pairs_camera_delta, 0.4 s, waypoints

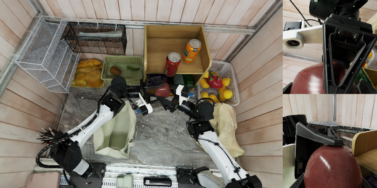R 93 -11 627, -84 -54 10, 53 -75 39, 66. L 85 -13 624, 100 -2 -5, 6 60 80, 93. Camera 930, 0 -42 -91

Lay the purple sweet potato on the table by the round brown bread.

R: position x=+0 y=+0 z=+1 rotation rx=-0.2 ry=+0.0 rz=+0.0 grip=-5 | L: position x=+4 y=-5 z=-1 rotation rx=+1.4 ry=-0.2 rz=-1.6
